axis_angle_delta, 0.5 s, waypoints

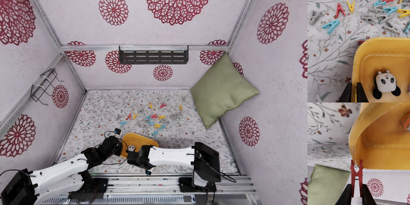R 166 -79 113, 62 -26 -74, 37 93 -2, 15. L 220 152 70, 65 -23 -72, -34 -94 0, 7. Camera -127 -61 883, 64 0 -77, -1 -100 0

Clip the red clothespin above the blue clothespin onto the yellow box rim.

right position: 0.0 0.0 -0.8; rotation: 0.32 -0.04 0.95 0.2; gripper: 1.0
left position: 0.0 0.0 0.0; rotation: 0.39 -0.89 -0.23 0.1; gripper: 0.2
